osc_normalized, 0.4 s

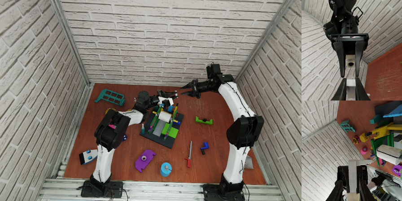R 458 -98 271, 15 86 -49, -58 -33 -75, 28. L 428 -52 270, 28 -94 18, -56 -32 -76, 14. Camera -111 93 905, 61 -2 -79, 2 -100 4

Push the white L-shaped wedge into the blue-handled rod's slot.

[-0.056, -0.201, 0.073, -0.074, -0.259, 0.063, 0.38, 0.180, -0.005, 0.239, -0.060, 0.204, 0.078, 1.00]
